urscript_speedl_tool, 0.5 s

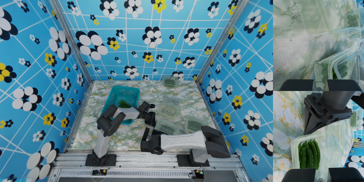R 196 769 263, 25 63 74, 28 -78 56, 0. L 140 851 341, 77 63 -12, 54 -74 -40, 0. Camera 875, -1 77 64, 100 1 0

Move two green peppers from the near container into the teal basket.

speedl(in_tool([-0.007, 0.123, 0.003, 0.49, 0.16, 0.12]), a=5) # right
rq_move(255) # right
speedl(in_tool([0.004, 0.004, 0.006, -0.01, 0.00, 0.01]), a=5) # left
rq_move(255) # left
